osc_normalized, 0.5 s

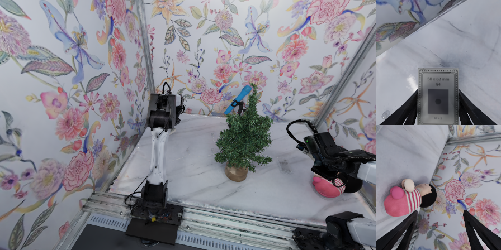R 241 -358 174, 59 -66 -46, 32 -33 89, 82. L 466 399 64, 14 43 -89, 87 -48 -9, 63. Camera -261 136 653, 79 14 -59, 18 -98 0

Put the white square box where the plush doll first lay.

[0.000, 0.000, 0.000, 0.000, 0.000, 0.000, -0.77, -0.430, 0.155, 0.006, -0.012, 0.001, -0.302, 0.52]
